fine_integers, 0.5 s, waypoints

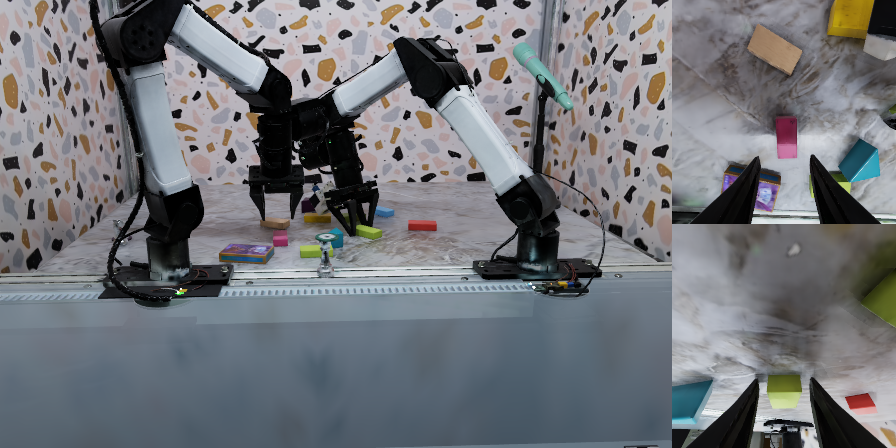R 242 -27 15, -21 -22 -95, 71 -70 1, 52. L 188 138 64, 26 2 -97, 6 -100 0, 50. Camera -866 68 347, 96 -4 -28, -4 -100 0
24178,-2713,1507,27609,11488,-4213,5153,18774,13765,6363,-31057,-1008,-4063,5026

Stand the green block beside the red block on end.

24162,-2745,1765,27658,11519,-4186,0,18772,13764,6361,-31058,-1007,-4061,4972
